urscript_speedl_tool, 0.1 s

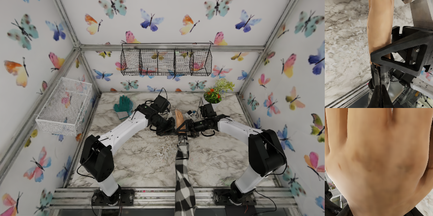R 113 735 421, -87 50 -3, 50 87 2, 61. L 70 676 382, 64 77 -3, 77 -64 0, 2. Camera 881, 1 78 63, 100 -1 0

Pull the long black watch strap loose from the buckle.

speedl(in_tool([0.002, -0.005, -0.002, 0.01, -0.01, -0.03]), a=5) # right
rq_move(197) # right
speedl(in_tool([-0.001, 0.061, 0.018, 0.31, 0.00, 0.01]), a=5) # left
rq_move(255) # left
